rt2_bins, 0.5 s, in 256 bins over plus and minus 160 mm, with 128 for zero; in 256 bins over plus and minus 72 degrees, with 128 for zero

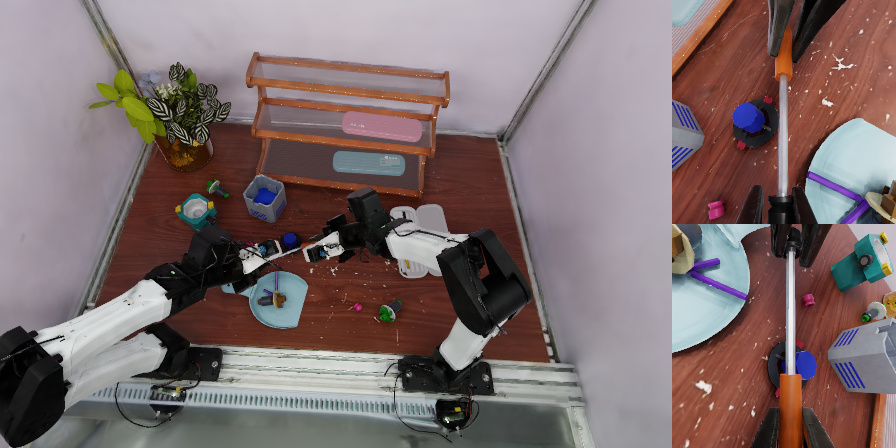R 279 11 85, 10 80 -59, 72 35 60, 12. L 222 123 92, 51 -56 -66, -85 -45 -28, 15. Camera -135 -40 883, 51 0 -86, 4 -100 2

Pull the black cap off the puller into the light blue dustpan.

0 129 122 127 128 128 128 255 118 138 128 128 129 125 255
